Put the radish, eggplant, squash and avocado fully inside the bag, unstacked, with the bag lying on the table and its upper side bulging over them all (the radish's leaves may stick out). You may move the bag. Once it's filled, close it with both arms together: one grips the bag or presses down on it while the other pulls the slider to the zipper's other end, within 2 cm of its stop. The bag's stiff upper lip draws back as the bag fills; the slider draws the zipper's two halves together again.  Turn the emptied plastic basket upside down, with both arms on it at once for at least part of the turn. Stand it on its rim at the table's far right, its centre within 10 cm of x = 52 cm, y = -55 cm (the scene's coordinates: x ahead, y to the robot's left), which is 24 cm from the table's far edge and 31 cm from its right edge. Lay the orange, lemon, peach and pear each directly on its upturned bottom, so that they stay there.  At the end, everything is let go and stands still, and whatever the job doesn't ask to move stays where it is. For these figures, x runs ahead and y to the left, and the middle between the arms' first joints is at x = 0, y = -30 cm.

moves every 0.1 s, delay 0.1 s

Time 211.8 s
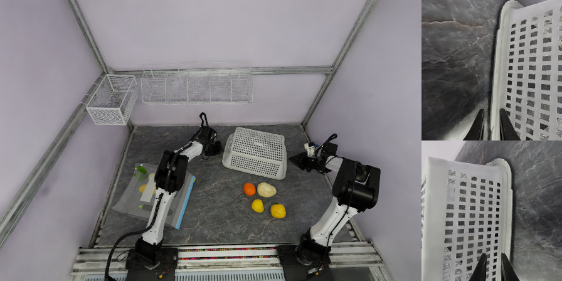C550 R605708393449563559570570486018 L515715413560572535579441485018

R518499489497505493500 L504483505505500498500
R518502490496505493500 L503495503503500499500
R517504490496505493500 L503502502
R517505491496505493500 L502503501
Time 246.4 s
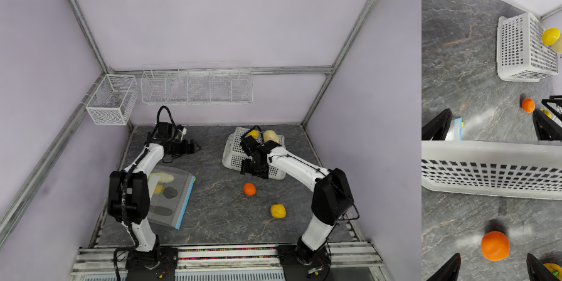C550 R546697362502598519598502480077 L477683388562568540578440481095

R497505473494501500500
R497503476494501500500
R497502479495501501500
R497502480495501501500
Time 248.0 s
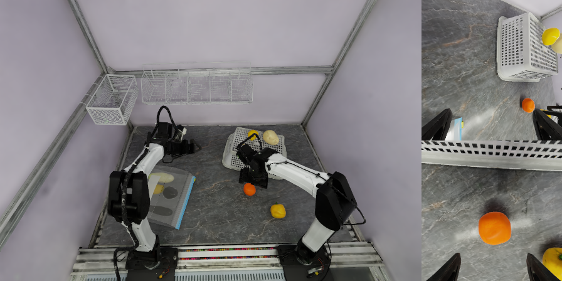C550 R545700351503599512598500478077 L477683388562568540578440481095

R501499496
hold
hold
hold
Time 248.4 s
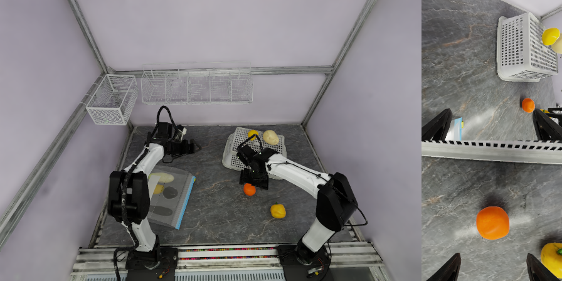C550 R545699350503599510598499478077 L477683388562568540578440481095

hold
R500515505
R500529508
R500528508
R498532512
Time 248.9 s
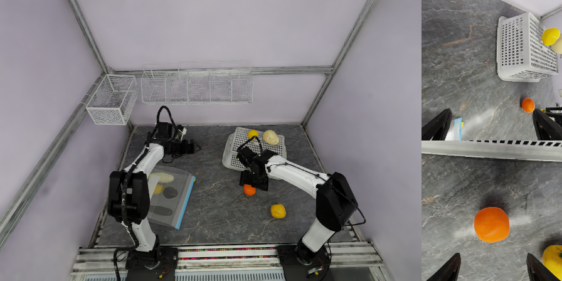C550 R545703349503599510598499478077 L477683388562568540578440481095

R497536515
R498537514
R500535512
R500529512
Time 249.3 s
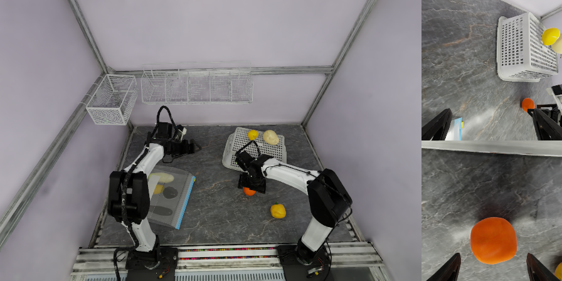C550 R545712350503599510598499478077 L477683388562568540578440481095

R499527512
R500522510
R501516508
R501511506500500500495
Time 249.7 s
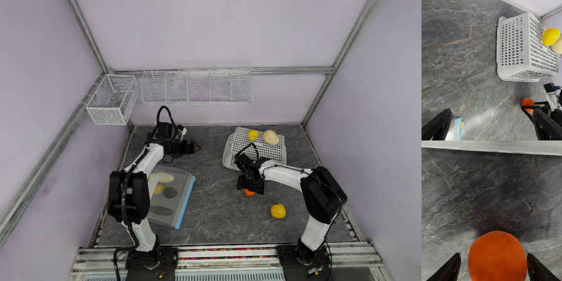C550 R544717352503599511598500478077 L477683388562568540578440481095

R502509505500500499495
R503509504499500499492
R503509504499500499494
R503508503
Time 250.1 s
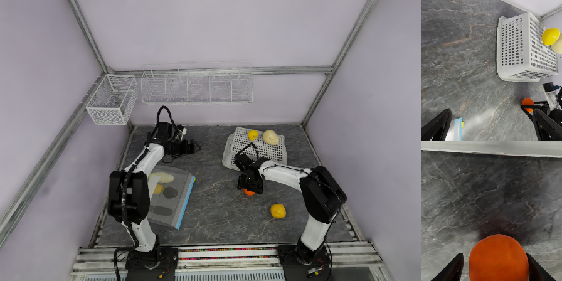C550 R544718353502599511598500478069 L477683388562568540578440481095

R501505502
R500502501
hold
R501501500500499500495
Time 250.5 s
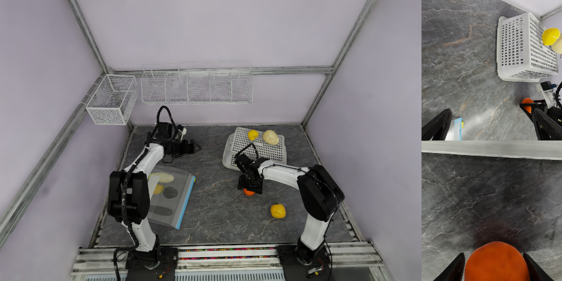C550 R544719353503599511598500478067 L477683388562568540578440481095

R501501500500500500495
R501500500500500500492
R500500500500500500492
R500500500500500500492
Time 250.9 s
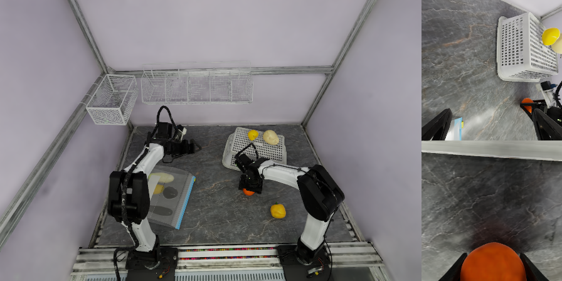C550 R545720353503599511598500479058 L477683388562568540578440481095

R500500500500500500492
R500500500500500500492
R500500500500500500492
R500500500500500500506
